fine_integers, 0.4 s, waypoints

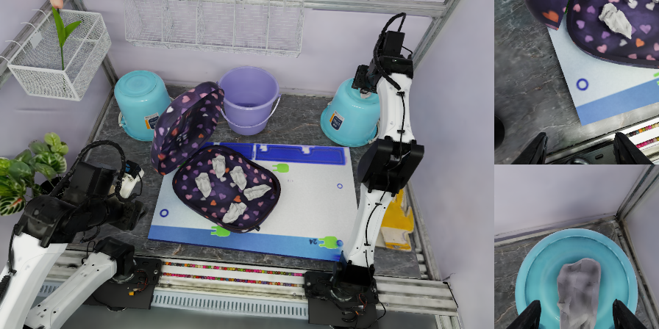R 584 -386 232, 64 -18 -74, -26 -97 1, 63. L 122 260 182, 47 -17 -86, -34 -94 0, 57. Camera -154 -32 865, 53 2 -85, 7 -100 2
58383,-38604,23205,28174,-3687,10778,6250,12196,25966,18238,29029,-5105,7824,5703

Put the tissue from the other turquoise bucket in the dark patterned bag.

59528,-38840,20521,28193,-3646,10790,6368,12199,25976,18217,29025,-5104,7835,5806
